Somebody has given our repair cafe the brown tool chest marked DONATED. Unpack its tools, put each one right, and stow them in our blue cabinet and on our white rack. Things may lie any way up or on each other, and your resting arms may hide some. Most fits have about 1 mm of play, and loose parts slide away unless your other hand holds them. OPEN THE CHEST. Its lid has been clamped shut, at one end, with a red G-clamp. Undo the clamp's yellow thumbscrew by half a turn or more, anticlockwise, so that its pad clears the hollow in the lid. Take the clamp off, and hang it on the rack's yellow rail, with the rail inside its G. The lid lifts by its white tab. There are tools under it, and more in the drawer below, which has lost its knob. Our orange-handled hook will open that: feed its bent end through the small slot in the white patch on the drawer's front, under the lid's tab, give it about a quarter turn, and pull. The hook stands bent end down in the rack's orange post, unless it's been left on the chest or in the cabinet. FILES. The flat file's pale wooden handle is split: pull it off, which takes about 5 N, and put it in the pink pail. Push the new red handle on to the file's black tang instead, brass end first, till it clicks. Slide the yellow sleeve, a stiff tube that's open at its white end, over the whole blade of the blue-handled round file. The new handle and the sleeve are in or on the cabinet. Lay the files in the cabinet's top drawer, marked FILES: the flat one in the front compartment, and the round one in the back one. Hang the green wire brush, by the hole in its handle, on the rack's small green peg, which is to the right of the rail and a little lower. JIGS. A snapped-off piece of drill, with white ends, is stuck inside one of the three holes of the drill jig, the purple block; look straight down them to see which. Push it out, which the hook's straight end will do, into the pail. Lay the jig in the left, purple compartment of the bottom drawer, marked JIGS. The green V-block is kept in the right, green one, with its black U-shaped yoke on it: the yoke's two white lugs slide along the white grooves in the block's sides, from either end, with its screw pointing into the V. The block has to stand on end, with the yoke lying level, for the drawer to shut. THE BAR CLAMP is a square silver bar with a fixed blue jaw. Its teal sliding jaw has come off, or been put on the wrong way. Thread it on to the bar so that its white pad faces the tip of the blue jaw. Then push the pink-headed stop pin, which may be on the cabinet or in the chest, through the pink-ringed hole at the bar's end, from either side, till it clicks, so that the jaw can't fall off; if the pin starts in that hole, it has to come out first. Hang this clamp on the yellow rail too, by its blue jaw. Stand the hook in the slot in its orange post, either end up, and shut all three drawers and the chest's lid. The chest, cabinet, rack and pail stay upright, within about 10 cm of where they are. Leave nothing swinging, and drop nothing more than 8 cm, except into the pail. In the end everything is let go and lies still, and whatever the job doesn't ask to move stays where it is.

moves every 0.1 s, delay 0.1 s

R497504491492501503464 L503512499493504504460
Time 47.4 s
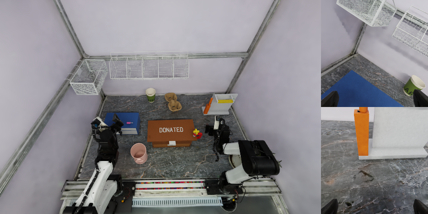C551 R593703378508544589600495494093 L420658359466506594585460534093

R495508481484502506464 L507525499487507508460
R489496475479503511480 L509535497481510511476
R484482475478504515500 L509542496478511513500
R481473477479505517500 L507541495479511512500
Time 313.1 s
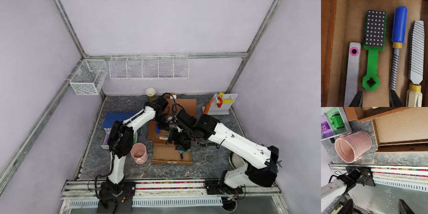C551 R509659316449586497583548471055 L510694364544590498501497400032

L523499502504507492500
L521500500503506492500
L519500500502504493500
L518502498501503494500
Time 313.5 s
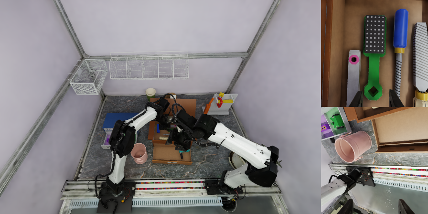C551 R509660316449586497583548471055 L512696365545589498496500400032

L517503497500503494500
L515502496499502494500
L513501497499502495500
L512500496499502495500
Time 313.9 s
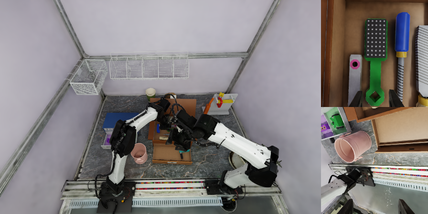C551 R509660316449586497583548471055 L513697365546589499496501400032

L512500496499502495500
L512499496499502495500
L511499496499501495500
L507500497499501497500
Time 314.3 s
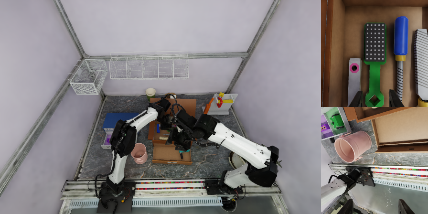C551 R509660316449586497583548471055 L515697365548588498494501400032

L504500499
hold
hold
hold
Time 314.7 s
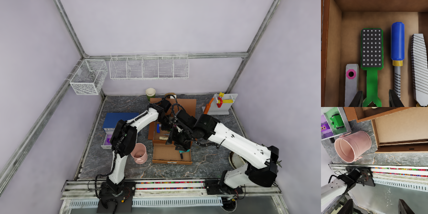C551 R509660316449586497583548471055 L516697364550587497493500400032

hold
hold
hold
hold
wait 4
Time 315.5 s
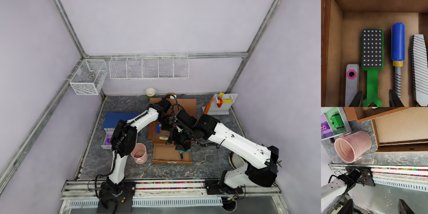C551 R509660316449586497583548471055 L517697364550587497494500400032

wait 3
L503504501
L506507502499501500500
L508508503
L507509502
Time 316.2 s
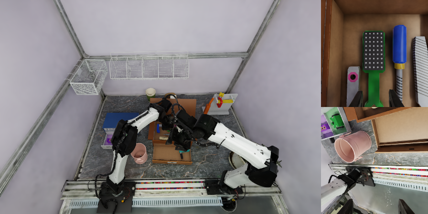C551 R509660316449586497583548471055 L518698365550587497493500400032

L506508501
L506506501
L506507501
L505508501
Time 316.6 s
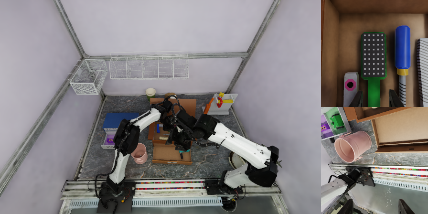C551 R509660316449586497583548471055 L519700365549587495493499400032

L504507501500500499500
L502506500
L500506499
L500504499
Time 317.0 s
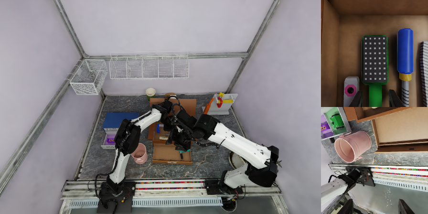C551 R509660316449586497583548471055 L520701365549587496493499400032

L500503499
L500503499
L500503499
L500503498
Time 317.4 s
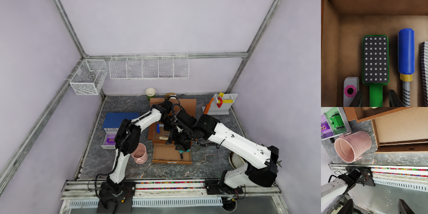C551 R509660316449586497583548471055 L521701365550587496493499400032

L500503498
L500502498
hold
hold
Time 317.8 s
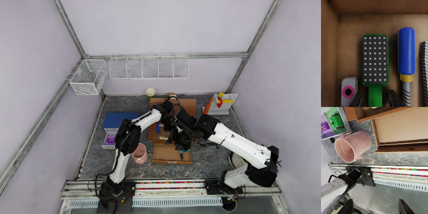C551 R509660316449586497583548471055 L521702365550587496493499400032

hold
L500500500500500500469
L500500500500500501469
L500500500500500501487
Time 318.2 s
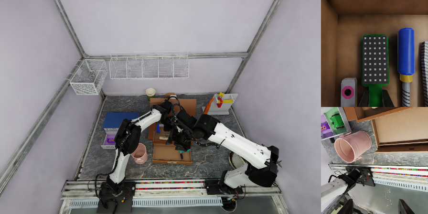C551 R509660316449586497583548471055 L521702365550587495493499400015

L500500500500500501487
L499500500500500500487
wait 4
R500499505508497501500 L497489496497499501490
R500499510515493502500 L495477493495498502490
R501498513522489502500 L498471492492493501490
R501494516527488504500 L502468495491488498490
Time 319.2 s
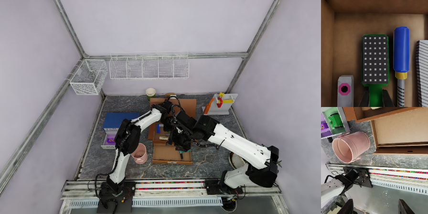C551 R510661317450587499585548477055 L520700364548587493494495400015

R502492516530487504500 L503472492488484497490
R503493516531487504500 L503474489485481496490
R502493517532487503500 L504471489485481496490
R501492518532488503500 L505468490486481495490
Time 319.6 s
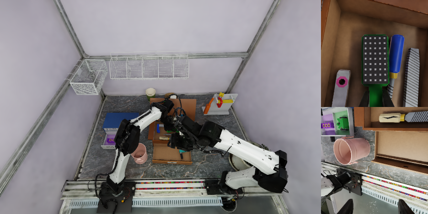C551 R512663318449585510586552498055 L520697362549587490507484401015

R501491518532489503500 L505465490487481495490
R501490518531490502500 L504463490487481495490
R501489518531491502500 L504461490487481495490
R500488519532491502500 L504462489487481495490
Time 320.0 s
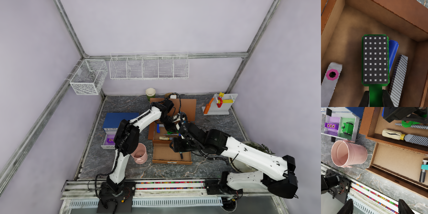C551 R515665320446581525584548525055 L520695359552584485527467410015

R501488518532492501514 L504463490487481496490
R501487518532492501514 L504464490487482496490
R501485518532493501507 L503465489486482497490
R502485518532494501500 L503465489486482497490
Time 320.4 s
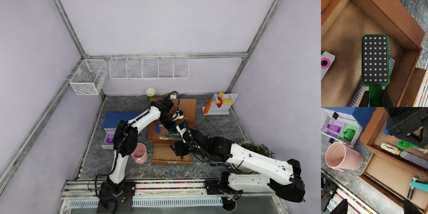C551 R517666322445574539581536546068 L521691356555582481543454422015

R502484517532495501500 L503464490486482497490
R502483517532496501500 L503463490486482496490
R502482517532498500500 L503462490486482497490
R503482517532499500500 L503463489486483497490
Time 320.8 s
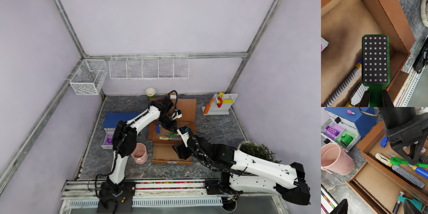C551 R520668324443564552577519561068 L521687353557579478556442440015

R504481517532500500500 L502464489486483498490
R506481517532501500500 L502464489486483498490
R507479516532502500500 L502464489485483498490
R507478516532503500500 L502464489485483498490
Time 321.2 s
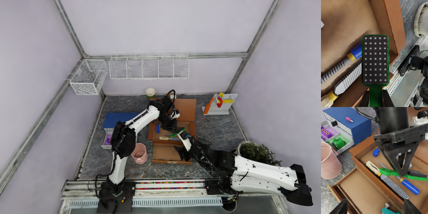C551 R522669326444552564574497567068 L522684350560576475566435462015

R508477515532505499500 L502464489485484498490
R509476515531507499500 L502464488485484499490
R510476514530509499500 L502464488485484499490
R512477514529510500500 L502464488485484499490
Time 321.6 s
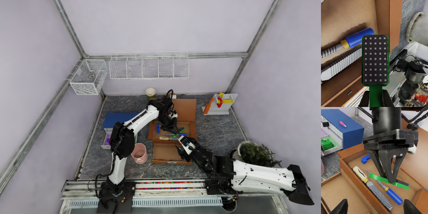C551 R525670329447537576572473564068 L522680348563573472572432485015

R514479513527512500500 L501465488485485499490
R515480512526513500500 L501465488485486499490
R514484510523514499500 L501466488486486500490
R513489509521514498500 L501466487486487500490
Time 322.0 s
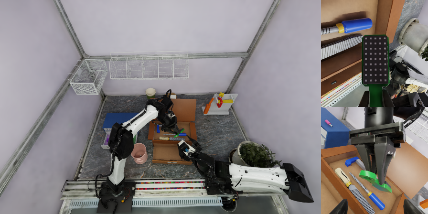C551 R528671331453523585572454552068 L523677345565570470574433505015

R511486508515511501500 L500469490491490499490
R507484510511508503500 L500470491493492498490
R504482511508506506500 L499472493495494498490
R502487511506505505500 L499473493496495498490
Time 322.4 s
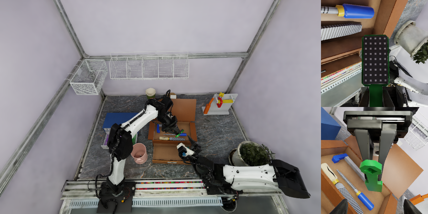C551 R530673333461514591570440539068 L524673343567567468574437522015

R502493510504504504500 L499473493497496498490
R503493510503503505500 L499475495500497497490
R502493510502503505500 L499477496502499497490
R500494510501502504500 L499478496504500496490
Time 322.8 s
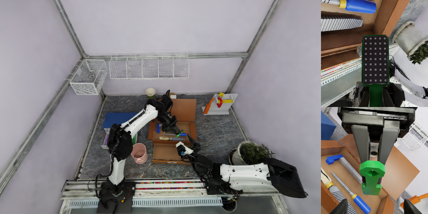C551 R530673336464511593571438534068 L524672342567566467574439529015

R499495509501501504500 L499479497504500496490
R498492507501501505500 L499479497504500496490
R498490505502500506500 L499481497504500497490
R498488503502500507500 L500488498503501498490
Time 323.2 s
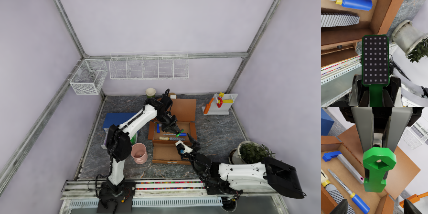C551 R530675338466513593569437534068 L524668342569565468573437528015

R499487503502501507500 L500496500
R499488503502501506500 L500502501
R499489503502501506500 L500504501
R499490503501501506500 L500504501
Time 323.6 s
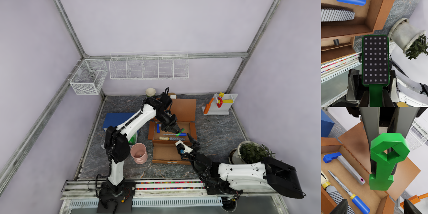C551 R530674338465511593570438534068 L523665341569565469572436527015

R499491502501501504500 L500504501
R499493501501500503500 L500504502
R499495501 L500504502
R500497500 L500503501
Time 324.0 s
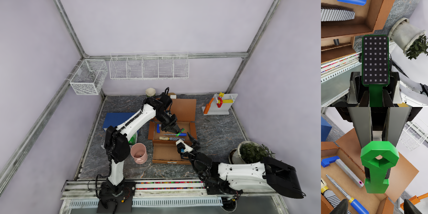C551 R530672338466509593573440533068 L523665341569565469572436527015

L500503501
L500503502
L500503501
L500503501
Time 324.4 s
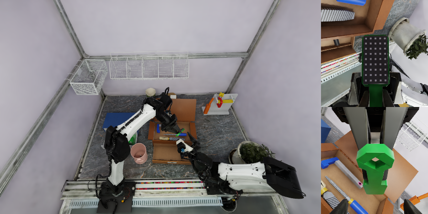C551 R530672338466509594573440532068 L523666341569565469572436526015

L500503501
L500502501
hold
hold
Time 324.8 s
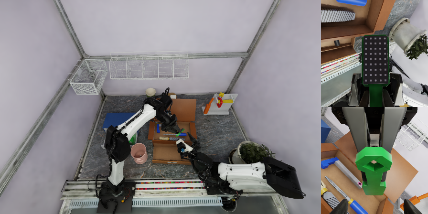C551 R530672338466509594573440532068 L523666341569565468572436527015

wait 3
R496501507500500500500
R493500512500499501500
R492501514
R493501512
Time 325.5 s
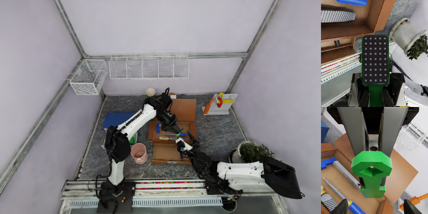C551 R529672341467509594573440532068 L523666341569565468572436527015

R493500509
R494500509
R495499507
R496499507501500502500
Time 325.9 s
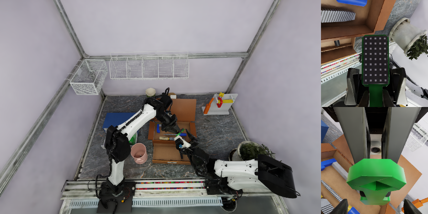C551 R528673344466510593573440533068 L523666341569565468572436527015

R497500507501501501500
R497501508
R499501506
R499500504
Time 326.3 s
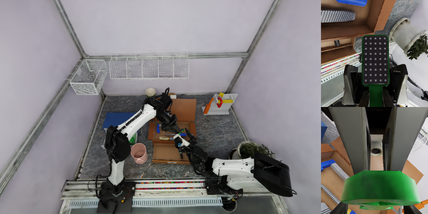C551 R527673346467510594573440532068 L523666341569565468572436527015

R499499502
hold
hold
hold
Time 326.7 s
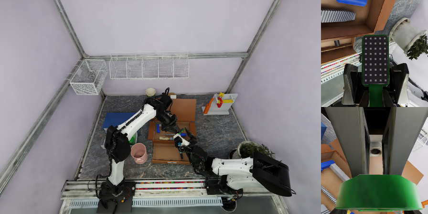C551 R527673346466509594573440532068 L523666341569565468572436527015

R500500501500501500460
R500499500500501500460
R500499500500500500460
R500500500500500500467
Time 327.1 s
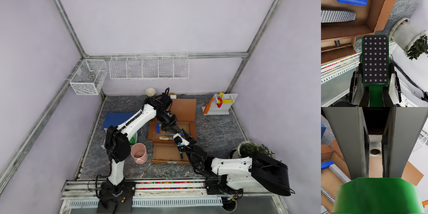C551 R527673347467509594574441532033 L523666341569565468572436527015

R499500500500500500468
R500500500500500500468
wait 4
L500500500500499500516
L500500500500499500516
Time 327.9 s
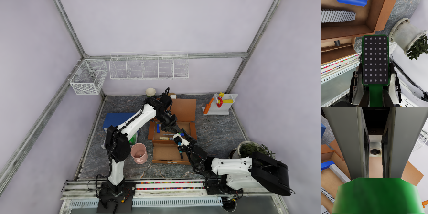C551 R527673347467509594574441532033 L523666341569565468572436527016

L500500500500499500514
hold
L498501498
L498500498
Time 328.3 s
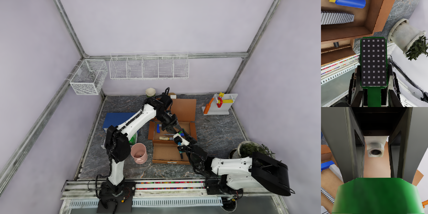C551 R527673347467509594574441532033 L524666341569565469572436527030

L498499497499501500500
L497498497
L492493499499501501500
L486488500
L485484503
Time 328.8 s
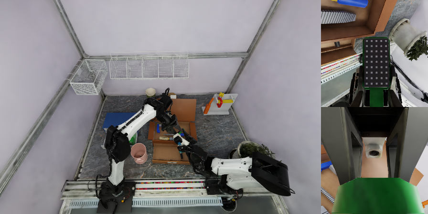C551 R527673347467509594574441532033 L523667341569565468573437528030

L485483506
L488485506501502499500
L491490505501502499500
L494496503
